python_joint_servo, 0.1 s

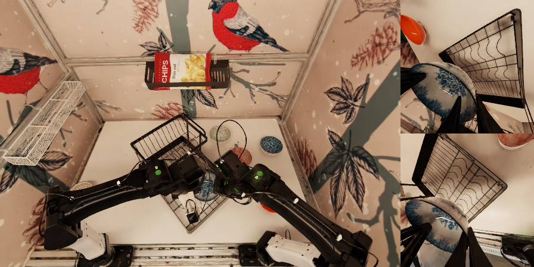R joints 42 63 63 -63 0 53, 188 -134 211, 31 31 -90, -13 -92 -36, 5. L joints -65 94 88 -59 -10 104, 191 -35 214, 33 -29 -90, -17 92 -36, 24. Camera -107 -75 882, 64 1 -77, 0 -100 -2
right.servo_j([0.736, 1.101, 1.103, -1.107, -0.005, 0.929])
right.gripper.move(0.005)
left.servo_j([-1.137, 1.634, 1.540, -1.033, -0.169, 1.816])
left.gripper.move(0.024)

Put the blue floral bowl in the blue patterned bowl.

right.gripper.move(0.000)
left.servo_j([-1.136, 1.636, 1.545, -1.055, -0.170, 1.816])
left.gripper.move(0.026)
